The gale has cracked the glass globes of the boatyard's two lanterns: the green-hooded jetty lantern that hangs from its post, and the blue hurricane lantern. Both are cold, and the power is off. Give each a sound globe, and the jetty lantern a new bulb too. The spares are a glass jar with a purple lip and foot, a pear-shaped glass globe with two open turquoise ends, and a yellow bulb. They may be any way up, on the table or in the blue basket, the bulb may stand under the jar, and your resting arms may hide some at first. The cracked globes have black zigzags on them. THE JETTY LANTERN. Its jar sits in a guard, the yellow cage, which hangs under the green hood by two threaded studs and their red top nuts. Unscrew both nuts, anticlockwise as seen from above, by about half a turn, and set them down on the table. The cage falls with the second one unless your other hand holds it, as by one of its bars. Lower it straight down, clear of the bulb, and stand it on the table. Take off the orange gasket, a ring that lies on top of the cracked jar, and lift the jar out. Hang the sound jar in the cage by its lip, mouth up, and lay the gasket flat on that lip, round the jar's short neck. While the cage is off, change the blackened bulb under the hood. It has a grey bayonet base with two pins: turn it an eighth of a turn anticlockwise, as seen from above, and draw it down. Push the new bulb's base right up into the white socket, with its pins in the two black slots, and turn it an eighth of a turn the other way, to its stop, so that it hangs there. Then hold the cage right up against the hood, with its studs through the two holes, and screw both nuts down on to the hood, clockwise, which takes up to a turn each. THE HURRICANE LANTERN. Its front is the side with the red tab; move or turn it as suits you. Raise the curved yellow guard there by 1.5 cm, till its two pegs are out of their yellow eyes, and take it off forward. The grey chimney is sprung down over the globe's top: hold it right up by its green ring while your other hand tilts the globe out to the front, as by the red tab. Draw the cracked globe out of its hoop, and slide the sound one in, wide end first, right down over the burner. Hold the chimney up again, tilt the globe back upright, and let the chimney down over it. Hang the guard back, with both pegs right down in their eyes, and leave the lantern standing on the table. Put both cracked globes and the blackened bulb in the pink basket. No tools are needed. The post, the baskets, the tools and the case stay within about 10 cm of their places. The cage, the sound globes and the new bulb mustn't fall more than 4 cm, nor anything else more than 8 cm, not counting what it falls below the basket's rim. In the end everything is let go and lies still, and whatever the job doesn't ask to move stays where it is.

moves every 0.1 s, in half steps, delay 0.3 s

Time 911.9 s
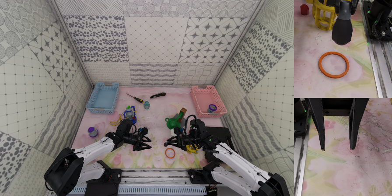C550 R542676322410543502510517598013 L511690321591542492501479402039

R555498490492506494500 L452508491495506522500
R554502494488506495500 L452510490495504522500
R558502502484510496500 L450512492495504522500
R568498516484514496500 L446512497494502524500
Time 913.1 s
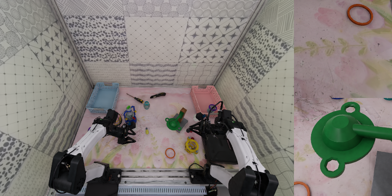C550 R575670341423557529544514589013 L487688330578563497507487401048

R541512541484520496500 L436510493490504525508
R545514548484522496500 L428510494488504528508
R553514561486528495500 L414508501488502532500
R542514545487522497500 L433506496488504528500
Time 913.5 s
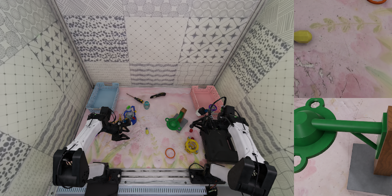C550 R581670349429561534553514584013 L476688334570571501511490401051

R542514545486524495500 L434506492487504528500
R548514552486526495500 L428506492487504528500
R558516564486528493500 L413506499488500532500
R545516548487524497500 L432506493486502526500
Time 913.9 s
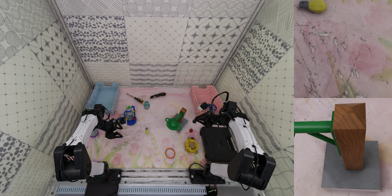C550 R588670358435565540562514577013 L465688338560580503514493401055

R545518548486524495500 L434508492486502526500
R548518552486526495500 L428508494484502527500
R558516566486528493500 L416508501485498531500
R547518548487524497500 L434506494486500524500
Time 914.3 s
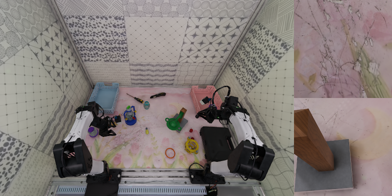C550 R595670367443568546571513569013 L453688342549587504517496401055

R547522548486524495500 L434508492486502526500
R548524552486526495500 L428512494486500526500
R555526569488530493500 L414514501487498530500
R541526549488524495500 L435512496486500524500
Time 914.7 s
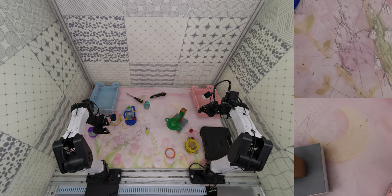C550 R601670377451572550578511561013 L441688345537593506519498402055

R539530548488524495500 L434516500488500526506
R541532554488524495500 L429520504488500528506
R547534571488528493500 L414524510492496533500
R534534553488522495500 L432520507492498527500
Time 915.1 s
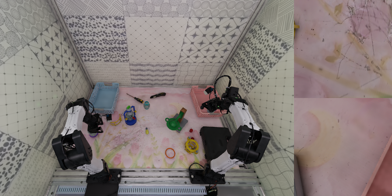C550 R608672386461575554586509551013 L430689347526597505521499402057

R532538552488522495500 L430522508493498529517
R533540556488524495500 L424524511493498529517
R539544573490526492500 L411530514492496533510
R530542554490522494500 L430524510492498527500
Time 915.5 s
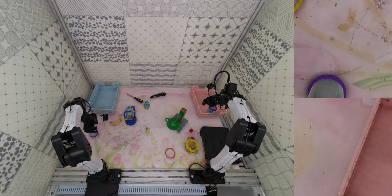C550 R614674396470577556591506541013 L419692349513599505523502403068

R529548550488522495500 L455514503492500518500
R531548556490524492500 L479506497494500510500
R535550572490526492500 L488504495493500506500
R525550551490522494500 L492504492493500504500
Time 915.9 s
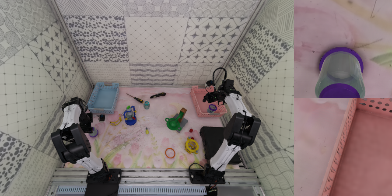C550 R619677407479579557595503531013 L409695351500600505525505403077

R530560544484524494500 L496504491490500502500
R534566543479526491500 L496504491490500502500
R538568550479528489500 L498504490492498500500
R527594534470524495500 L501504489494498500500
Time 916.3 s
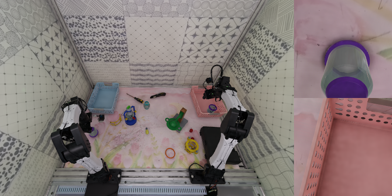C550 R623681417488581558598499521014 L408695352498600505524506403077

R516606513465518501500 L504502491
R510600499466512503500 L502500493
R504592493470508504500 L503500495
R502578493476504504500
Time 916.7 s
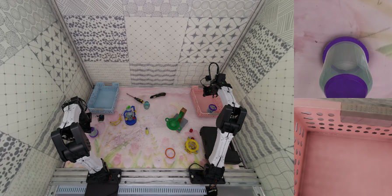C550 R627687428498584555599495510014 L407695351497600503524504403077

R499570496480502503500
R499566496482502503500
R498560492484502502500
R496558484482502503500
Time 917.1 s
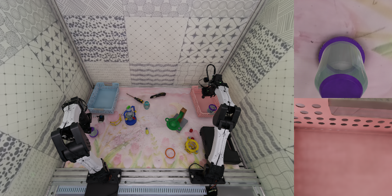C550 R629694430499587549600497508014 L407695351497600502524502403077

R495556479482500503500
R495558479484500502500
R494560477484500502500
R494564477482500503500
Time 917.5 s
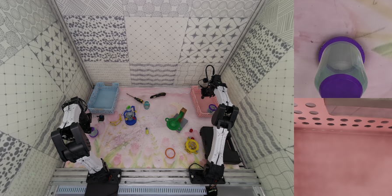C550 R629697431499588547600497508014 L407695351497600502524502403077

R495558479484500502500
R495550481486500502500
R496550483486500502500
R495550481486500502500
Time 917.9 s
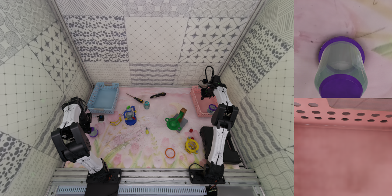C550 R629699431498589546600498508014 L407695351497600502525502403077

R495550481486500502500
R496550483486500502500
R496544484488500501500
R497534488490500502500
R497522488492500502500
R500508494
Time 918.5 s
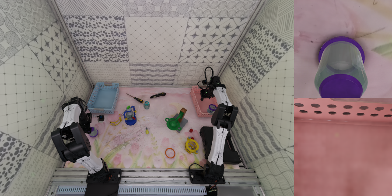C550 R628702430498590544600498508014 L407695351497600502525502403077

R500504494
R500504494
R500504494
R500504494
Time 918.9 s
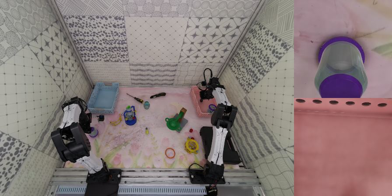C550 R628705429498591542600499508014 L407695351497600502525502403077

R499504494
R499502496
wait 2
R500502498498500500517 L496522509502500501500
R500502498500500500517 L494544518505500503500
R500500502502500500511 L496560516
R502488510506500499500 L496566509
R504458499508500498500 L497552505500500500500
R504432484508500500500 L499538502498500500500
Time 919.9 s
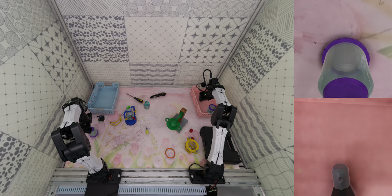C550 R628707427497592538600500508029 L407699352497600503525504403077

R506410474508500500500 L500530500
R498380468515500500512 L501524498
R494360467521500501512 L503518495
R479368458520500505520 L501512496
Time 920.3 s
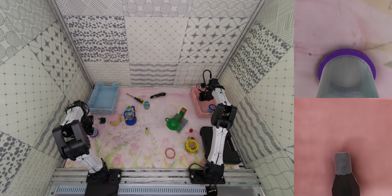C550 R627707425496593535600501508029 L407705352497600503525504403077

R468386455518500508514 L501512496
R449402461520500513508 L503512495495500497495
R435410471523498517500 L503512495495500497495
R424406484528498520500 L503510495496500499490
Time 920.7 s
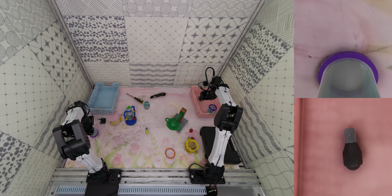C550 R625693417496592539600501508054 L407706352496600504525504403077

R435416498527498516500 L501504496498500499490
R432412501529498517500 L501502498500500500490
R432412499530498521500 L500500498500500500490
R422410493531498523500 L500500498500500500490
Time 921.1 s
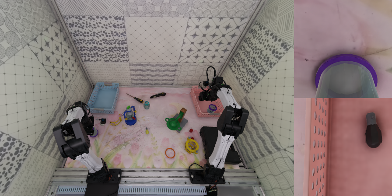C550 R616686411489590543599508508055 L407707352497600502525503403065

R435414498528498520500 L500498500500500500490
R431410497530498521500 L500498500500500500490
R430412491529498524500 L500498500500500500490
R419414481527496526500 L500498500500500500495
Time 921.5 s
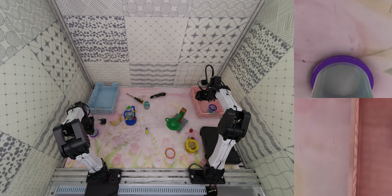C550 R607680409482585549598516509055 L407708351497600502525502403054

R433418488526496522500 L500498500500500500495
R434416484527496524500 L508478498501500496495
R432418476527494524500 L516460498500500492505
R421418466526494529500 L526440496501500489500
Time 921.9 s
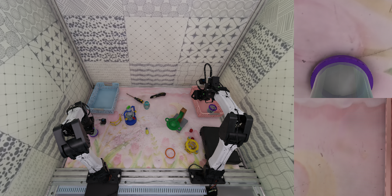C550 R597674406473580554596525511055 L407708351497600502525502403054

R434422476524492523500 L520442499504500491500
R435418473525492525506 L540444494506496484500
R436422469525492527506 L559448489509494477500
R427424455524490529500 L575446487511492470500
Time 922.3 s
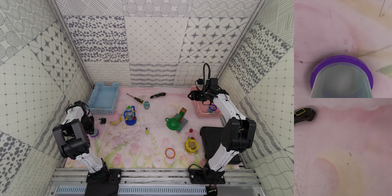C550 R588669401464574557593534514055 L409704351502600500525500403054

R438428466523490525500 L564454490510494475500
R439424464523490525500 L566460485508494473500
R440428458521490528500 L574468481507494469500
R431430441520486530500 L585466476506492466500
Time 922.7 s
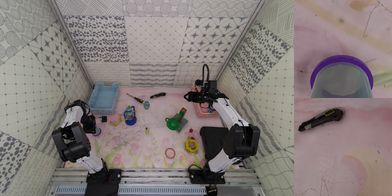C550 R579665395455567559588543518060 L417699350512599505528501404054

R443432455521488526500 L570466482507494471500
R444430452521488528505 L568464485507492471500
R443434448520486528505 L573464486509492469500
R435438432518484530500 L584462481510492465500
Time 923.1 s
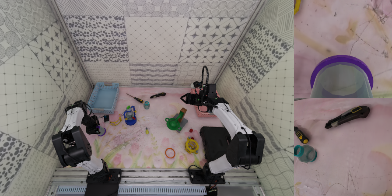C550 R571661388446560559582552523060 L426696347524597507531499405054

R447438447519486526500 L568466485509494471500
R451438444519484526500 L569464487509492469500
R454442440518484529500 L571464488508492467500
R445446423516480529500 L582460483509492463500
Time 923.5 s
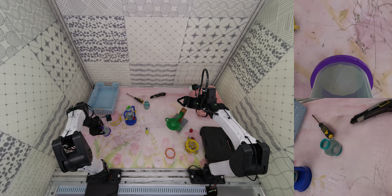C550 R563658380437552557575561528065 L435693345536593511534498406054

R455448437515484525500 L567464489509494471500
R457444437517482527506 L569462487509494469500
R460452432515482527506 L573460486508492465500
R454458417512478530500 L582458483509492461500
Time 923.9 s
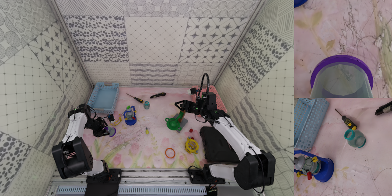C550 R557656370428544553566568533065 L444690343547587515537496407054

R462456433512482524500 L565462490509494469500
R466454432515480525500 L566460493510494466500
R469460425513478526500 L570458492510494465500
R464468408511474528500 L581456488509496461500
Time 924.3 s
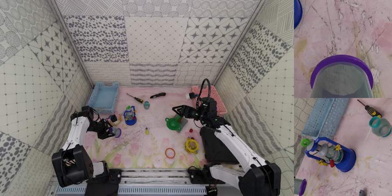C550 R552655360420536548555575537070 L454688339557580517539492408054

R471464427512478524500 L564458494510496466500
R476464432512480522500 L559456497510496466500
R479468435512480522500 L558456500510496466500
R478476423510478522505 L567452495511500464500
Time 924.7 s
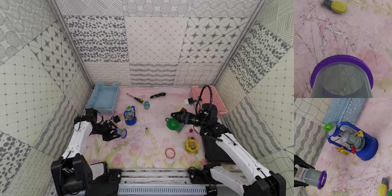C550 R547655350413528540544580541070 L464685336567572518539487409054

R479478419508476523505 L569450495511500462500
R482478412508474523505 L570448492510502460500
R484482405508470525500 L572446490508502459500
R485488399506468525500 L573442488506504457500
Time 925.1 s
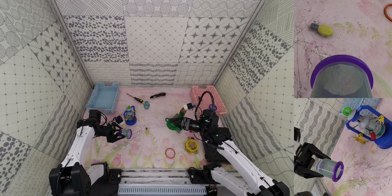C550 R544656340408521532534584543075 L473682334575563520538483409054

R488484422507474521500 L557448496508502465500
R491488424507474519500 L551448497506502467500
R494492421507472519500 L548450496506504467500
R496504404505468521500 L555450488506506466500
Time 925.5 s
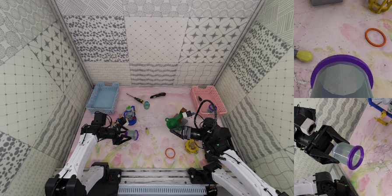C550 R542658328403513520521587544077 L483678330584551518534476409054

R497494424507474519500 L544452493507506471500
R498484453510484514500 L548448492507506469500
R501474479513492511500 L554444492506506467500
R501478487512496507500 L560444485505508464500
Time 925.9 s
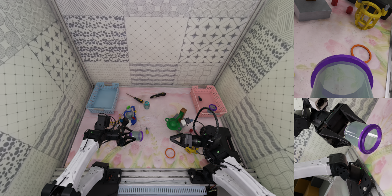C550 R541661316401507507509590543077 L490677327589543515530469410054

R501482487512496507500 L561436487507508463500
R501482489512496507500 L556430492509506461500
R502486491510496506500 L554426492509506461500
R500492494507498502500 L551426491510506460500
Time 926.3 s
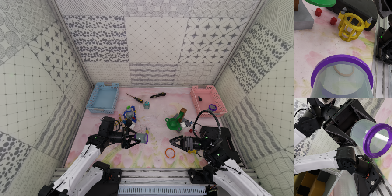C550 R541660315400505506507589544077 L498675323594533510523461411054

R501498498 L551422491510504460500
L548424494513504462500
L541426498513500464500
L532430502514498465500
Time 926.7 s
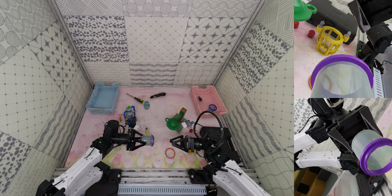C550 R541658314400502504503587548077 L507672318598521503513453413054

L525436500513498470500
L520442499512500474500
L518450497513500476500
L516454496511500479500
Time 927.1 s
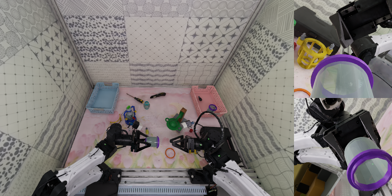C550 R541658314400502504503587549077 L513669316599511499505448415054

L516460496512500481500
L515458494512500481500
L510458499513500480500
L504460501514498482500
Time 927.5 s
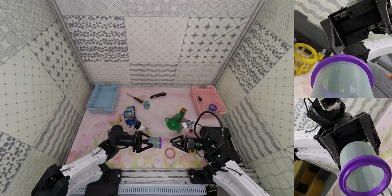C550 R541658314400502504503587549077 L516668314600508496501445416054

L501458506516496483500
L501458504517496485500
L501460504517496485500
L501460504517496485500
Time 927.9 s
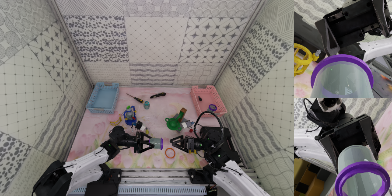C550 R541658314400502504504587549077 L517667313600506495499443418054

L500462502517496485500
L499468502515498488500
L498474500512498491500
L498484500507498494500
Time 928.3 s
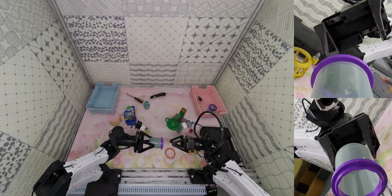C550 R541658314400502504504587549077 L518666314600503496498446416054

L500492502
hold
hold
L500504500
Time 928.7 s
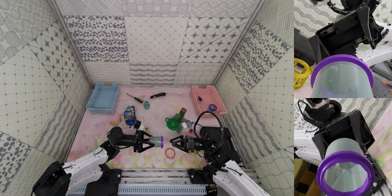C550 R541658314400502504504587549077 L518662314600499497497450413054

L500506500
L500506500
L500506500
L500504500
L500504500
L500504500
L500504500
R479496507502502501500 L500504500
R465492515 L500504500
R461488518505504503500 L500504500
R464482520507506504500
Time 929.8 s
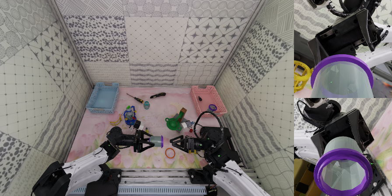C550 R540658314400502504504587549077 L518662314600499497497451413054

R469470516510506508500
R472466511510504508500
R476466512510504506500
R484462510510504508500
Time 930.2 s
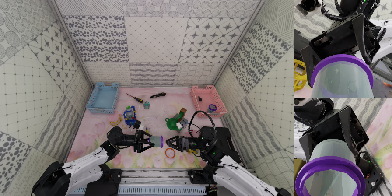C550 R534661315400505502505588546077 L518662314600499497497450413054

R485462506510502508500
R484466502508500508500
R481470499506498507500
R479470499506498507500
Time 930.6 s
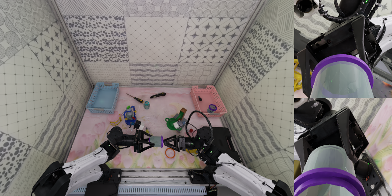C550 R532662316400506503507588546077 L518662314600499497497450413054

R484468502506498507500
R489466505506500507500
R490466502506500507500
R490466502506500507500
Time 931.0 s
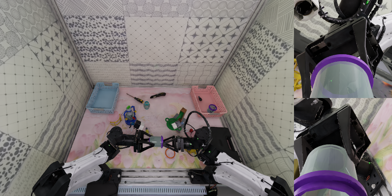C550 R530662315400506502506589546077 L517662314600499497497450414054

R490466502506500507495
R490466502506500507495
R492468502506500507490
R493470504505500505490
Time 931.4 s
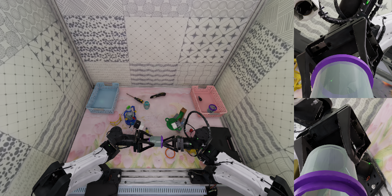C550 R530662315400506501506589546075 L517662314600499497497450414054

R493472504503500505490
R493476504503500503490 L503500495
R494480501503500503490 L503500495
R494484501502502501490 L503500495
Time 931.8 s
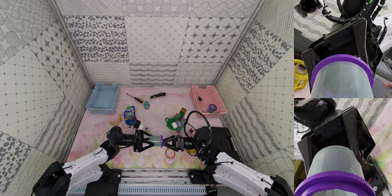C550 R530661315400504501504588548061 L517662315600499498498450413054

R495486503500502502490 L502500493
R495486503500502502495 L502500493
R495486503500502502495 L502500493
R495486503500502502495 L502500493
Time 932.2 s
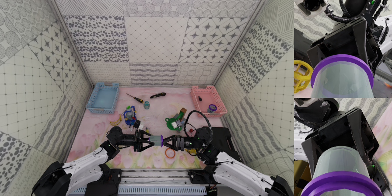C550 R529660315400504501504588548054 L517662315600499499498450413054

R495486503502502501505 L502500493
R495488503 L502500493
R495486503 L502500493
R495486503 L502500493
R495486503 L502500493
R495486503 L502500493
R495486503 L502500493
R495486503 L502500493
R495486503 L502500493
R495486503 L502500493
R495486503 L502500493
R495486503 L502500493
R495486503 L502500493
R495486503 L502500493
R495486503500502502527 L502500493
R495486503500502502527 L502500493
R495484503503502503517 L502504493
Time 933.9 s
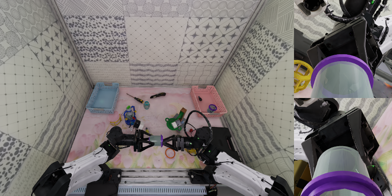C550 R529660315400504501504588548054 L517662315600499499499450413054

R494480501505500505500 L503508497
R494480501505500505500 L504508499
R494480501505500505500 L504508499
R493478504505500505500 L504508499
